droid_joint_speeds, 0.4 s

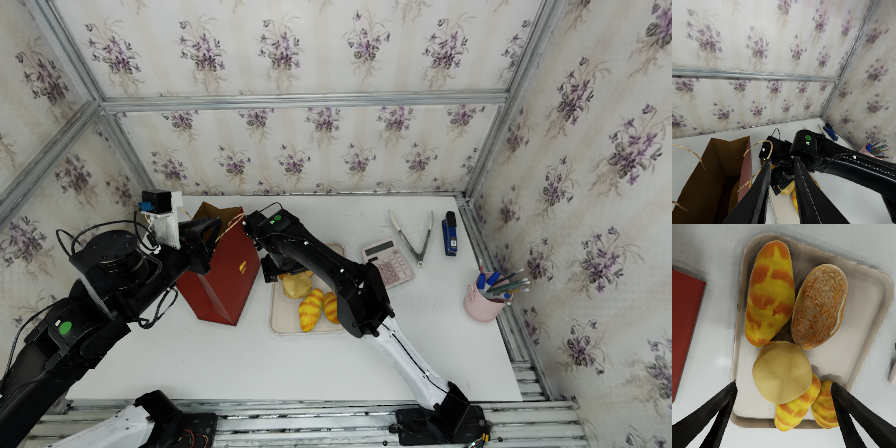R joints 46 148 147 -85 12 32, 367 44 84, 21 -8 -97, 24 -96 13, 95. L joints -36 50 67 -25 -11 -11, 262 152 415, 90 -41 -14, -39 -91 16, 21. Camera -136 -67 862, 66 -1 -75, -2 -100 0

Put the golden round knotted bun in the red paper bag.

[-0.04, 0.16, -0.03, 0.07, -0.08, -0.03, 0.00, 0.00, 0.00, 0.00, 0.00, 0.00, 0.00, 0.79]
